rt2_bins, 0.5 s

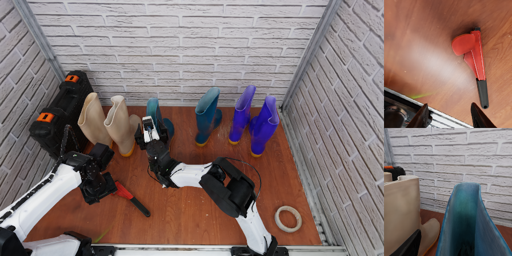R 425 104 232, 96 27 5, 27 -96 3, 73. L 184 252 114, 3 3 -100, 56 -83 -1, 51. Camera -114 -58 892, 62 -1 -78, 0 -100 1

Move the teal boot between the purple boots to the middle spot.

0 118 129 138 128 129 130 54 128 128 128 128 128 128 115
